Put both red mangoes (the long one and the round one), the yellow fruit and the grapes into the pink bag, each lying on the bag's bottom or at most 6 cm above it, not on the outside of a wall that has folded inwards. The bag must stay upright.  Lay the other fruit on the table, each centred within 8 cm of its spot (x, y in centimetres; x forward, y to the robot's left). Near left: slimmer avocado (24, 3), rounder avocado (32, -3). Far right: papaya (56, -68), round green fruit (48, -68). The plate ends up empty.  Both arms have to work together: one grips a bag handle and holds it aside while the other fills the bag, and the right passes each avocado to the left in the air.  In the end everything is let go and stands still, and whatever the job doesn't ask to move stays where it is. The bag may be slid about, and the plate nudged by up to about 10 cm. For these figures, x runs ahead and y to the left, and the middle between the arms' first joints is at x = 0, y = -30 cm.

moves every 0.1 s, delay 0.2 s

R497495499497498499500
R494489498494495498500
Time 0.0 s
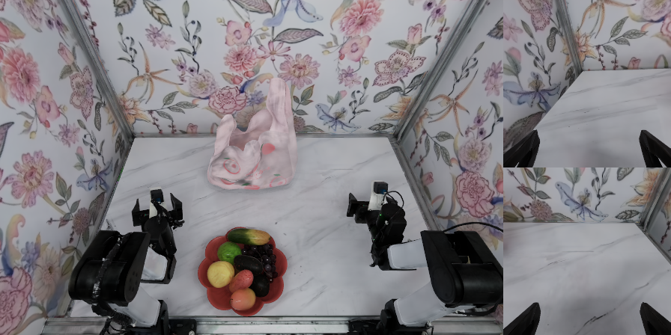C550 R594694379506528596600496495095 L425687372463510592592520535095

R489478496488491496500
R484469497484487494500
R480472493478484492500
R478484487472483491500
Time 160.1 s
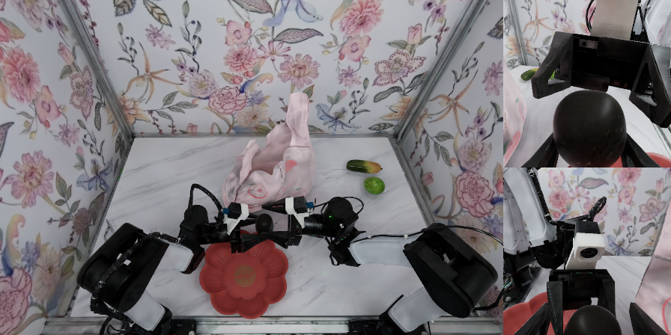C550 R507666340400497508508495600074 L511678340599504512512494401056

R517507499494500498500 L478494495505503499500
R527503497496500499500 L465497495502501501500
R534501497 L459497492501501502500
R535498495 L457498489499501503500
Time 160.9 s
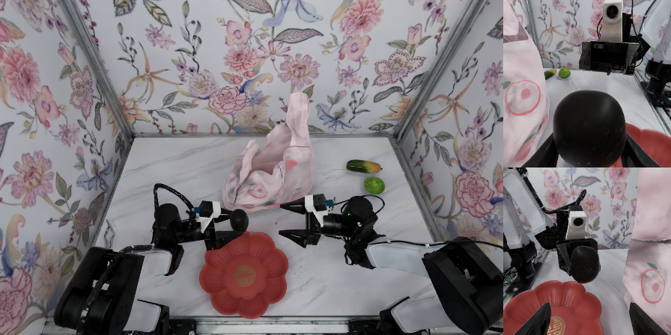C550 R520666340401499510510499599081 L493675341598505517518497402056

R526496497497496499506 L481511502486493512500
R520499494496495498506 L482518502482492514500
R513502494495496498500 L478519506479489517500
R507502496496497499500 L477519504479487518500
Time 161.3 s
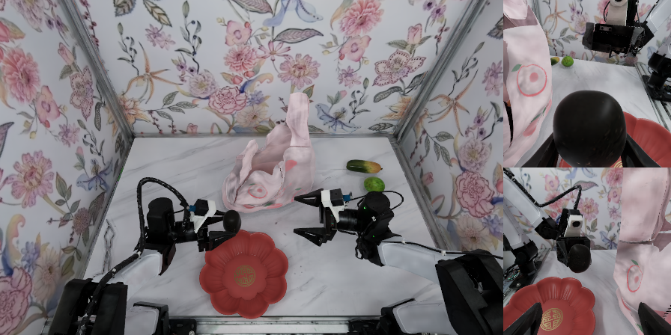C550 R530663342401499510510498599094 L487676343596516524526490404056

R501502496497497499500 L477520502479487518500
R500502497 L476521501479487519500
R500502499 L475518502480486519500
L475515503481486519500
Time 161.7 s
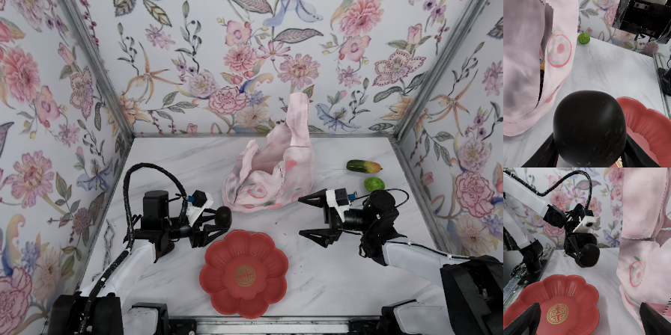C550 R532663341400500509509501600094 L480680346587537532541480411056

L474516502480486519500
L474516502480486518500
L473516503480486518500
L473515503480485518500
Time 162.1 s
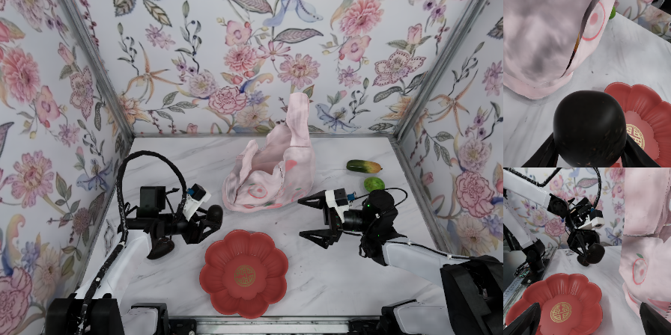C550 R531664341400501508508503600094 L473683349574557536558475422056

L473513503480485518500
L472512503480484518500
L472511502480484518500
L473511501480484518500
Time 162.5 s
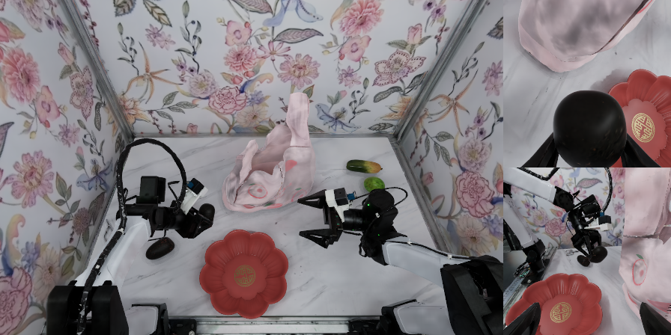C550 R531663341400501507508502600094 L465687353557574535572475435056

L473511500480484518500
L473510500481484518500
L473510500481484518500
L474509499481484518500
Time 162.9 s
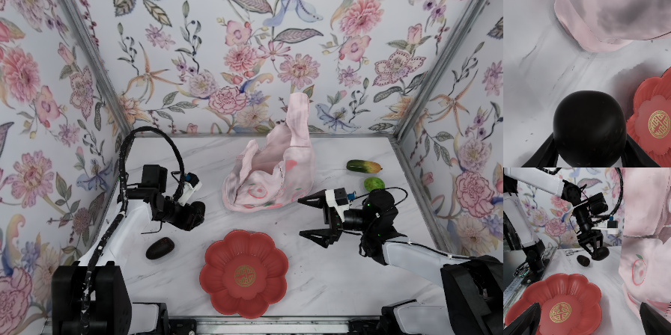C550 R531663341400501508508502600094 L457690356538588529585479452056

L474508499481484519500
L474508498481484519500
L476506497482486517500
L479505495484487515500
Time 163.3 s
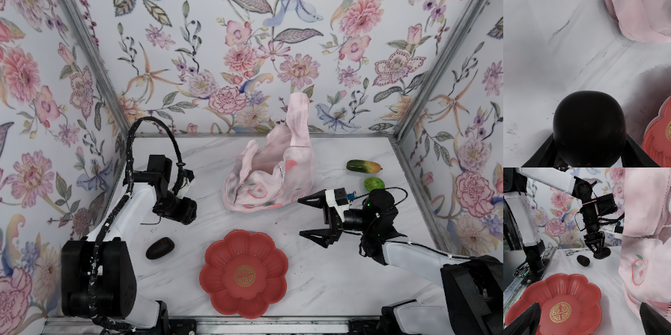C550 R532663341400501508508502600094 L449693360519596519594488468056

L482503493486489513500
L484502492487490512500
L490511491490493509500
L494519491492496506500
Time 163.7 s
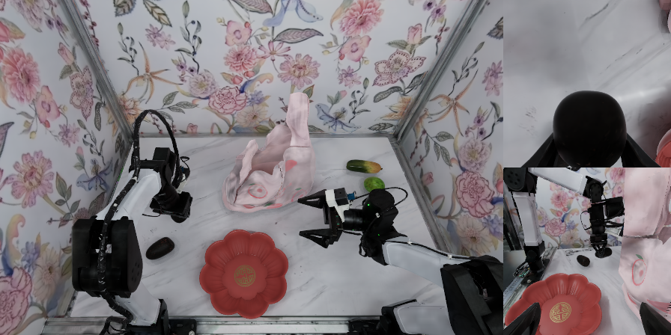C550 R531663341400501508508502600094 L444695362505599509598497480056

L498530490494498503500
L499538490495499502500
L500538493496499502500
L500534497
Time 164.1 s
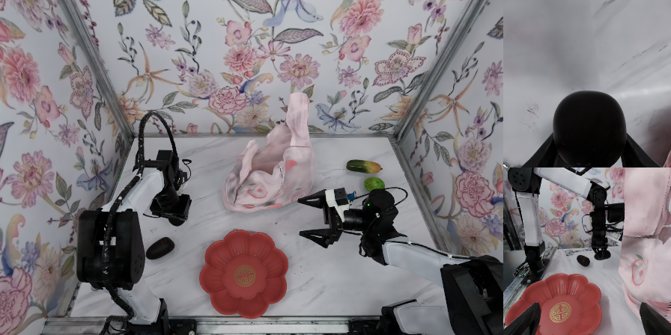C550 R531663341400501508508502600094 L442702360502600504599499484056

L500520499
L500510499
L501503497499500501520
L501502494498500501520
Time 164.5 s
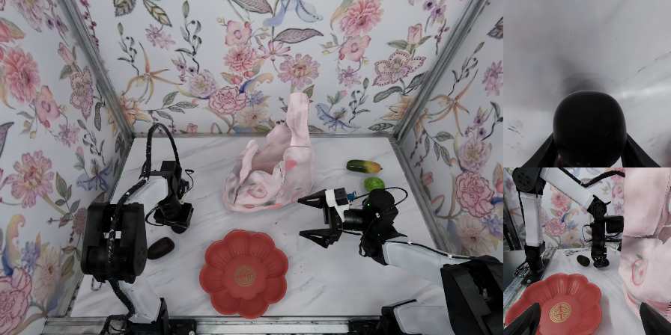C550 R531663341400501508508502600094 L442710360501600504599500484056

L501503492497500501513
L501503491496500501500
L501502492496500501500
L500501493497500501500
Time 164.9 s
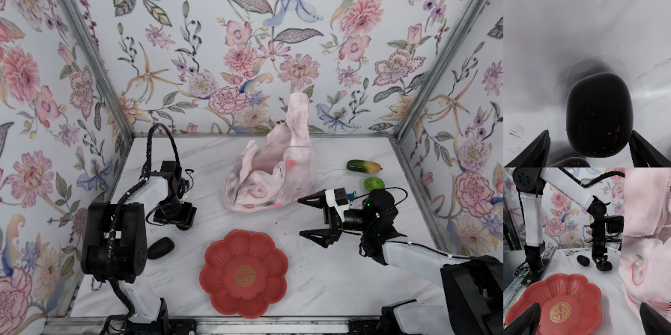C550 R532663341400501508508502600094 L442711361501600505599500484074

L500493494497500501500
L499485495
L500470497
L500459502
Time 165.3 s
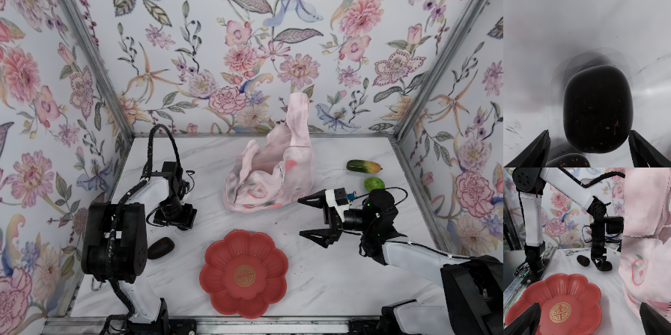C550 R532663341400501508508502600094 L442711358500600501599500484074

L500460504
L500462501
L500468497
L500470498
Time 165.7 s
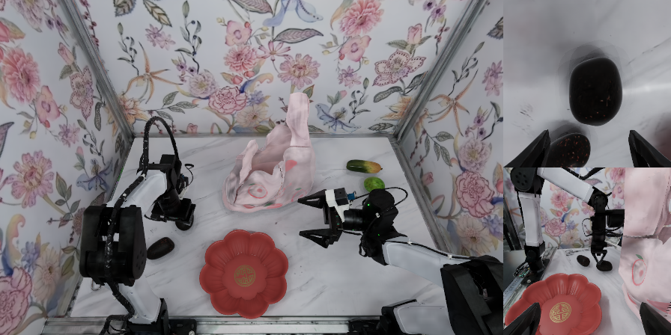C550 R532663341400501508508502600094 L442701359500600502599500484074

L500472499
L500474500
L500480500
L500482501
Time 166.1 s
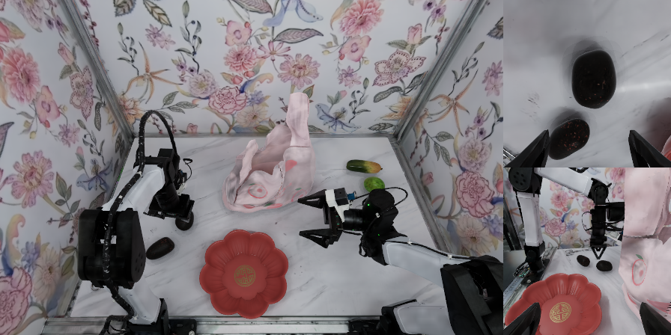C550 R532663341400501508508502600094 L442696358500600500599500484074

L500482502503500500500
L500480503504500500500
L500478504504500500500
L500479503504500500500
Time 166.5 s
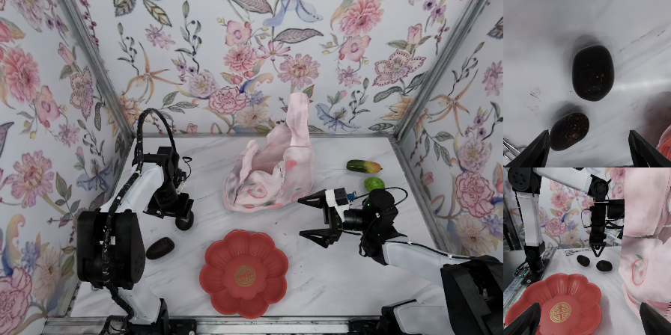C550 R532663341400501508508502600094 L442694358500600499599500484074

L501482503504500499500
L501486503504500499500
L501487503504501499500
L501488504504501499500
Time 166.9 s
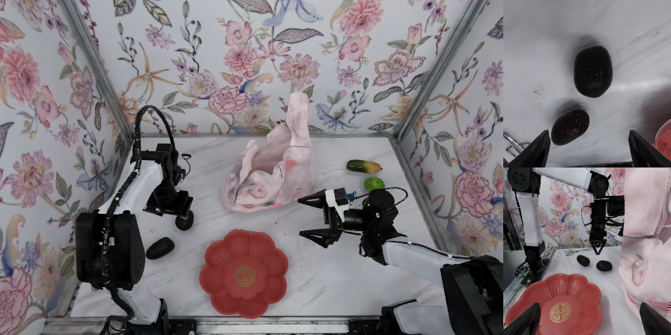C550 R532663341400501508508502600094 L442692358499600499599500484074

L501488504504501499500
L501488505504500499500
L501489504504500499500
L500493503
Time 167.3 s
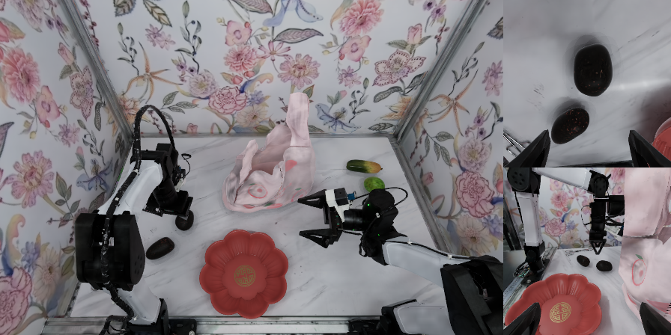C550 R532663341400501508508502600094 L442690358500600500599500484074

L500498500
hold
hold
hold
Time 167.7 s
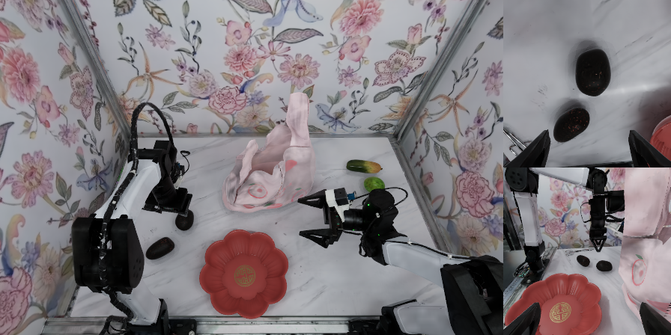C550 R532663341400501508508502600094 L442688359500600503599501484074

hold
hold
hold
hold
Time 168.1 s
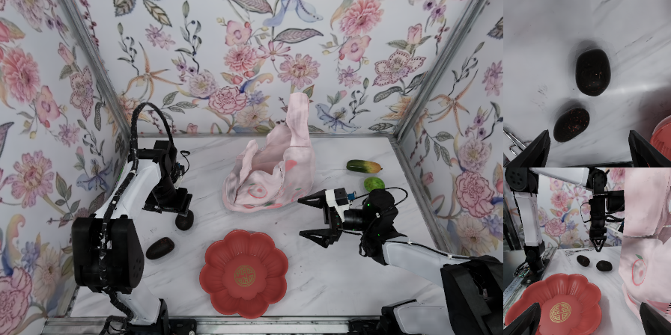C550 R532663341400501508508502600094 L442688359500600503599501484074

hold
hold
hold
hold
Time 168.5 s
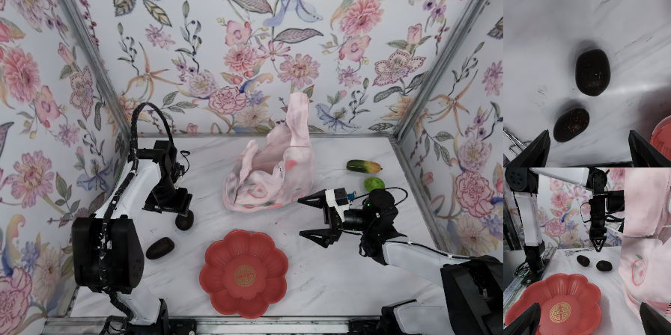C550 R532663341400501508508502600094 L442688359500600503599501484074

hold
hold
hold
hold
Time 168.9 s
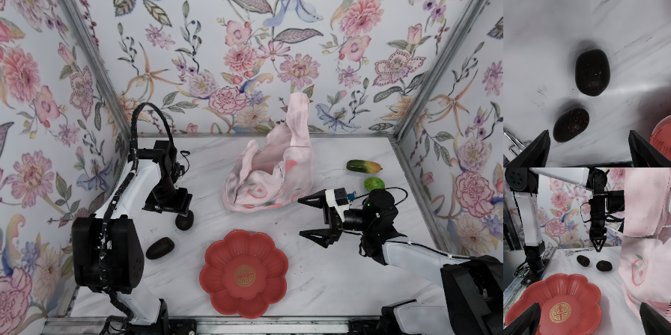C550 R532663341400501508508502600094 L442688359500600503599501484074

done
